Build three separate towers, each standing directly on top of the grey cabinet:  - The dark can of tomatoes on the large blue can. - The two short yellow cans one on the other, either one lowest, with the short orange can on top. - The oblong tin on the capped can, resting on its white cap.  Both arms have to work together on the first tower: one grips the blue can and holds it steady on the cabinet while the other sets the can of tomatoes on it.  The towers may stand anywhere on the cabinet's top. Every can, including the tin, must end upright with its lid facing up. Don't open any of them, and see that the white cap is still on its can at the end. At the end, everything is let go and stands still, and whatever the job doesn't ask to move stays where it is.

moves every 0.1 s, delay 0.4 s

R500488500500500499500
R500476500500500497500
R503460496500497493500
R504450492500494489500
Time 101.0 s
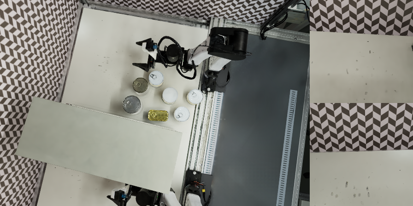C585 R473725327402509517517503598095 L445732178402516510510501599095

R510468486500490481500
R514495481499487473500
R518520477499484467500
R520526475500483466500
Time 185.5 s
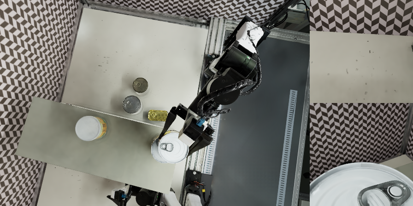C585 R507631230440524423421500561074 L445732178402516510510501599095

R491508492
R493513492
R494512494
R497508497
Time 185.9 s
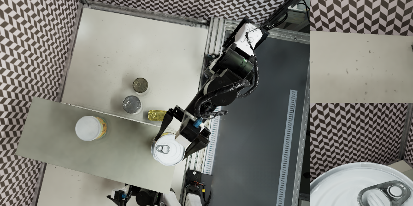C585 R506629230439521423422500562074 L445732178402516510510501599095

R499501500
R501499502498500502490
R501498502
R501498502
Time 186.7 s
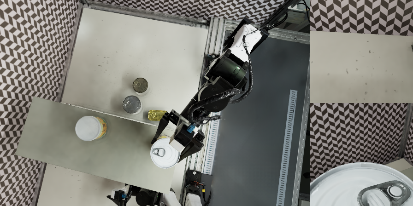C585 R503634227439522424422500562074 L445732178402516510510501599095

R501498501
R501498501
hold
hold
hold
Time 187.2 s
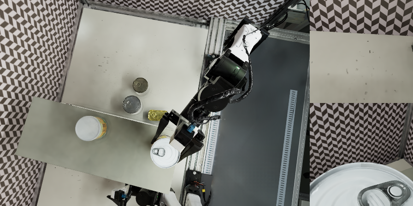C585 R504634228439521424422500562074 L445732178402516510510501599095

hold
hold
R500501500500501500522
R500501500500501500522
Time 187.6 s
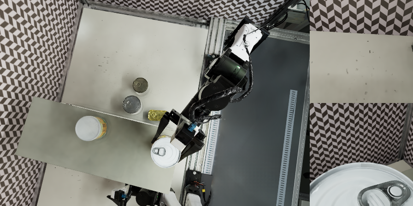C585 R504634228439521423422499562074 L445732178402516510510501599095

R499500501500501500520
R498510500503501497500
R496519496506500495500
R496521495506500495500
R503519504506500495500
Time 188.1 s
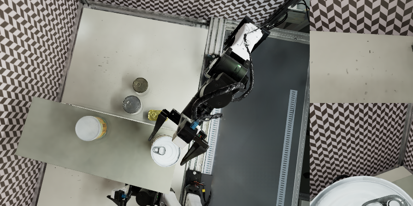C585 R504629229438514423422500562095 L445732178402516510510501599095

R511516513505500496500
R520512525504500497500
R528502537
R531493541
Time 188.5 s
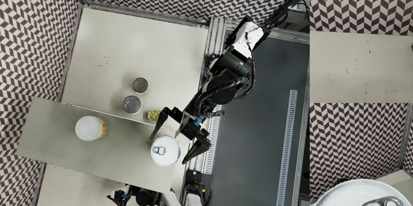C585 R505630229438515423422500562095 L445732178402516510510501599095

R529503538500502500500
R524521532502505498500
R519535525504506497500
R513541518504508497500
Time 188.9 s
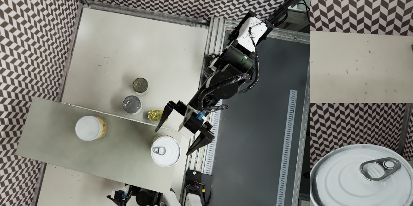C585 R511632238439519423422500562095 L445732178402516510510501599095

R507541515502510497500
R504540512500511498500
R500523509498509500500
R498521508497510500500
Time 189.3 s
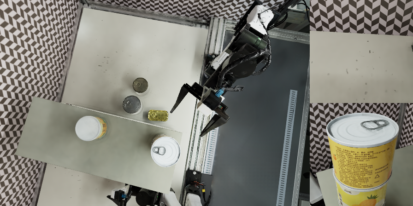C585 R519640247436522426424498565095 L445732178402516510510501599095

R498522508496511501500
R501534508497511500500
R500523507497509500500
R498521508496510500500
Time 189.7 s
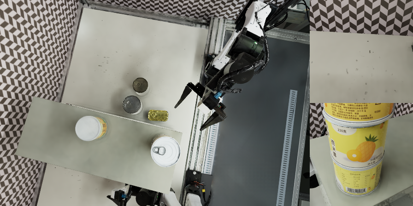C585 R521652250432526432429497570095 L445732178402516510510501599095

R498522508495511500500
R500535508497512499500
R499525507497510500500
R497524507497511500500
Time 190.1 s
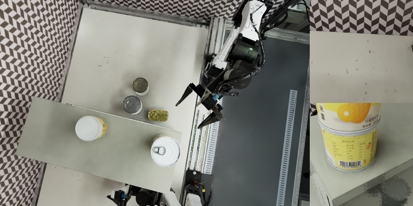C585 R523663252428528436433496574095 L445732178402516510510501599095

R497525508496512500500
R499535508497512499500
R499526507497510499500
R498526507497510499500
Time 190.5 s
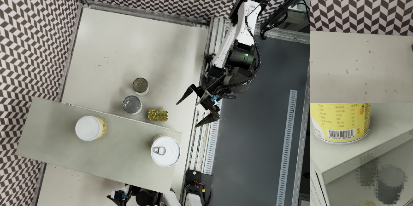C585 R523674253423528443440496580095 L445732178402516510510501599095

R498527507496511500500
R500538508497512499500
R499528507498510499500
R498527507497511499500
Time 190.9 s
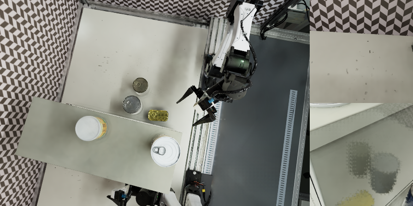C585 R524685255419530449446495584095 L445732178402516510510501599095

R498528508496512500500
R500541507498512499500
R499531506499510499500
R498529506498511500500
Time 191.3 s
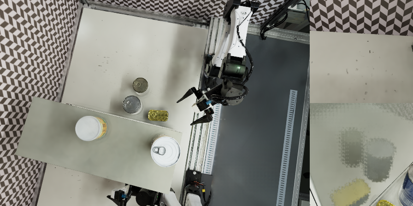C585 R525695256416531455451495587095 L445732178402516510510501599095

R497532506497512500500
R498543507499512499500
R498532506499510499500
R498529505498510500500
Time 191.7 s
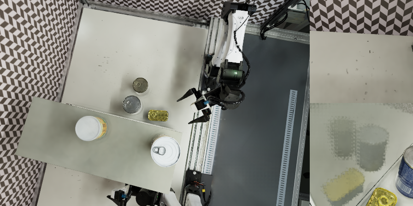C585 R525705258413531461459497591095 L445732178402516510510501599095

R497531505497511500500
R497541505498513500500
R497531506499510500500
R497529505498510501500
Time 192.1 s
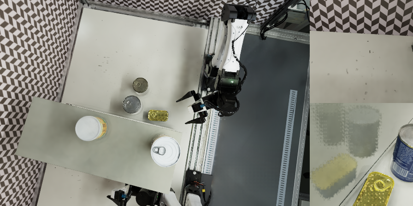C585 R524718258411534470467496594095 L445732178402516510510501599095

R497524505496510501500
R497529505498510501500
R498528507499509501500
R498517507498508502500
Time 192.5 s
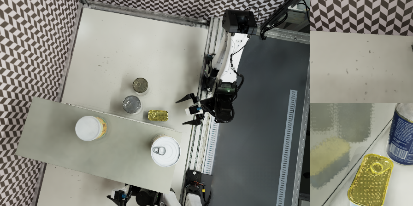C585 R524729258410536477474495596095 L445732178402516510510501599095

R498513507498507502500
R498512507500506503500
R498512508501506503500
R498512509502506503500
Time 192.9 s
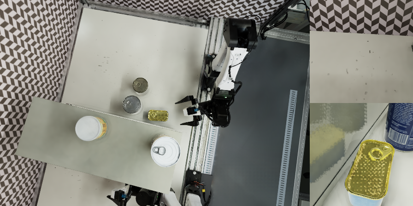C585 R523737257409537483480497598095 L445732178402516510510501599095

R498511509502505503500
R498510509503505502500
R498510509503505502500
R498508510504505503500
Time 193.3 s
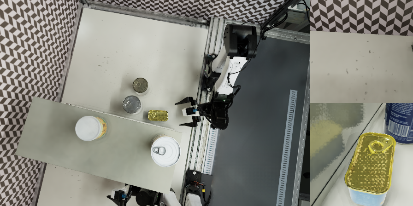C585 R523742257408538485484500599095 L445732178402516510510501599095

R498505509503504503500
R498501509503503503500
R498500509503503503500
R498500509504503503500
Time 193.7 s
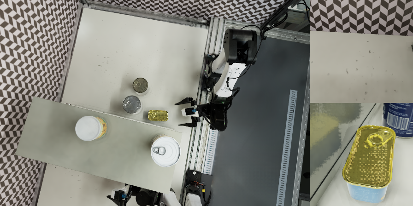C585 R523745257409538487486501599095 L445732178402516510510501599095

R498500510504503503500
R499501509504503503500
R499502508504502502500
R500503506504501501500
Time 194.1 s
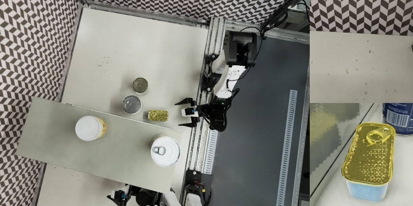C585 R523745257408538487487502599095 L445732178402516510510501599095

R500502503
R500501502
hold
hold
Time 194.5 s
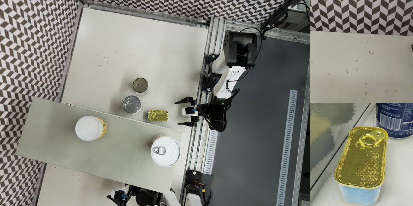C585 R522745258407536490489500599095 L445732178402516510510501599095

hold
hold
hold
R489506498500500503473
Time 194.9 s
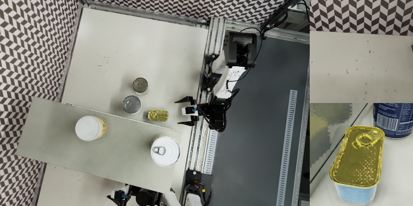C585 R522745259407536491490498599095 L445732178402516510510501599095

R477511496499500506473
R468515494498499508486
R467508486494498509500
R471498476490495509500
R480489473487494507500
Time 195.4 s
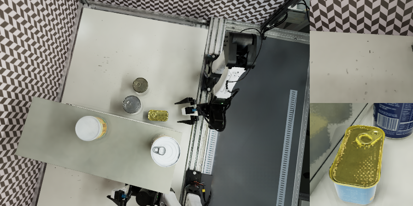C585 R521747260407535492490496599075 L445732178402516510510501599095

R484487475487493507500
R485489479488494506500
R485495484491495505500
R487495485492495505500
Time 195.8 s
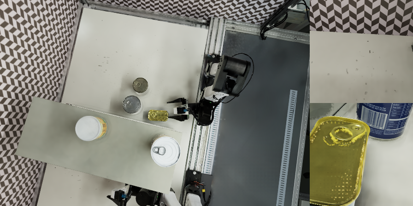C585 R511755262404529498494488599068 L445732178402516510510501599095

R490492484492495504500
R491492484492495504500
R490493484492496504500
R489495485492496504500
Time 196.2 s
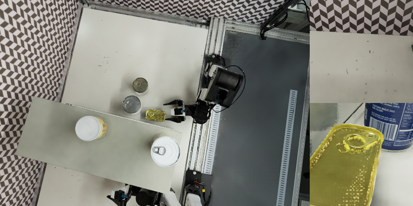C585 R508755261403525495493491599068 L445732178402516510510501599095

R488496485493496504500
R491494486493496503500
R494492486493496502500
R496492487493495502500
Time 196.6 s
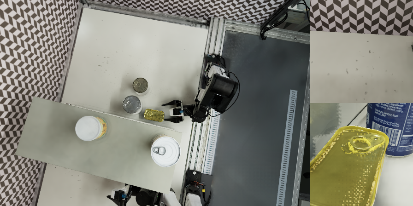C585 R505756260403522495493492599068 L445732178402516510510501599095

R497493487493495501500
R497493488494496501500
R498495488494496501500
R498495490495497501500
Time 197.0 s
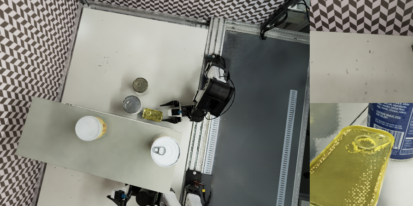C585 R504756260402521494493492599068 L445732178402516510510501599095

R499496492496497501500
R499498496
hold
hold
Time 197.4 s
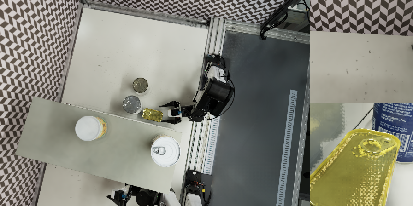C585 R503755257402520491490496599068 L445732178402516510510501599095

hold
hold
hold
hold
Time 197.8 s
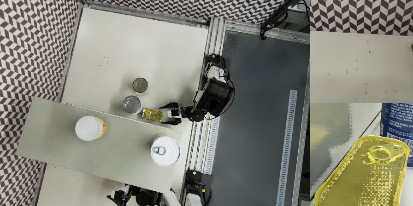C585 R503754256403519489488498599068 L445732178402516510510501599095

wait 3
R494500502500505500514
R490500503500509500514
R488501504501511500508
R489502507501510500500
R491501509501507499500
R491501510501506499500
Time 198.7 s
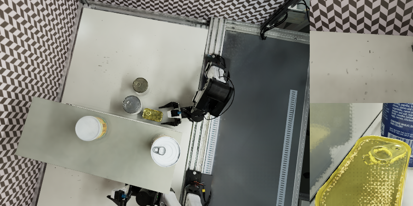C585 R502754256402519490489498599078 L445732178402516510510501599095

R491501508501505499500
R491499505500503500500
R494499503
R497499502
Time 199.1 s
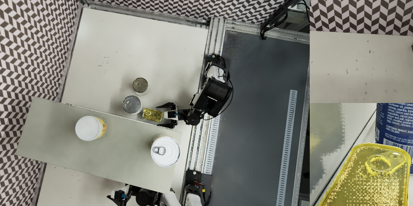C585 R498755257402519498497497600082 L445732178402516510510501599095

hold
hold
hold
R500499499499500500460
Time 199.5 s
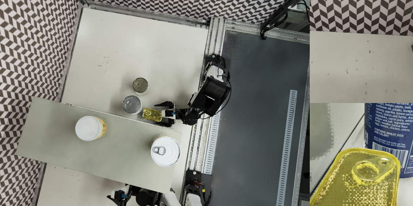C585 R496755258402519501501497600082 L445732178402516510510501599095

R500499499499500500460
R500499500500501500460
R500499501500501500460
R500499501500501500460
R500499501500501500460
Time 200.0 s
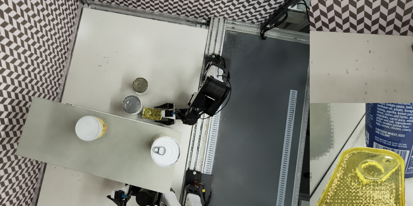C585 R496755258402519500500498600059 L445732178402516510510501599095

R500487501
R500475501
R503455503499500500490
R506439505497499501490
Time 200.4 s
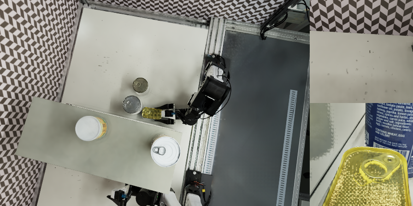C585 R496755258402519501500497600055 L445732178402516510510501599095

R508432509498497501490
R510435510500496500490
R505441512504494498490
R499445513507493497490
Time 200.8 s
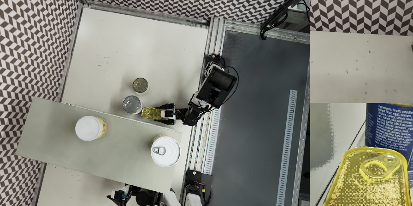C585 R495746258402520501500497600055 L445732178402516510510501599095

R490443511507492497490
R484438510505491498490
R482436508504490499490
R481434506503489499490
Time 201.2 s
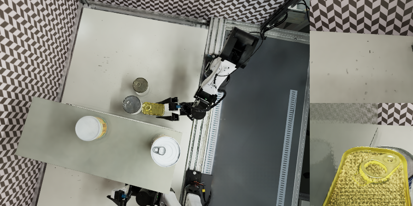C585 R497721262402518496497502600055 L445732178402516510510501599095

R481432504502488500490
R481428503500487501490
R481425502499487502490
R481422500498486503490
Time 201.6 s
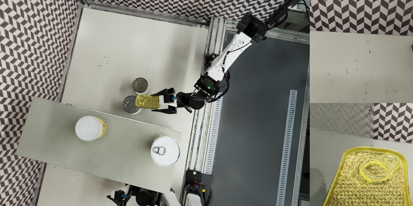C585 R491702269402520494494499600055 L445732178402516510510501599095

R480420497498486504490
R478422494498485504490
R477425490499485503490
R477425488499485504490
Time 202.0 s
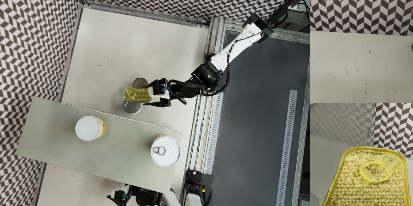C585 R484686272403523489488498599055 L445732178402516510510501599095

R477422487498485505490
R478421487498485505490
R481426488498486506490
R485433488498487506490
